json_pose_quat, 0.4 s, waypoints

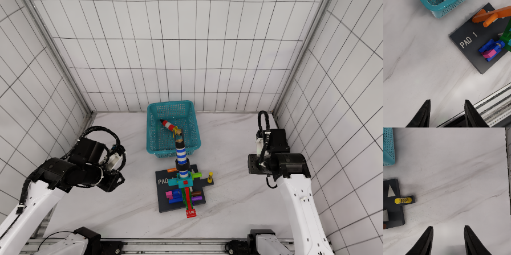R 248 -303 237, 50 0 -87, -1 -100 0, 39. L 200 208 220, 35 -26 -90, -49 -87 5, 40. Camera -123 -60 886, 65 0 -76, 0 -100 0
{"right": {"position": [0.248, -0.303, 0.237], "rotation": [0.001, 0.967, -0.004, 0.256], "gripper": 0.039}, "left": {"position": [0.200, 0.208, 0.220], "rotation": [0.082, 0.943, -0.244, 0.209], "gripper": 0.040}}

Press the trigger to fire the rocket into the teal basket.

{"right": {"rotation": [0.002, 0.966, -0.003, 0.257], "gripper": 0.040}, "left": {"position": [0.198, 0.232, 0.233], "rotation": [0.060, 0.946, -0.222, 0.229]}}
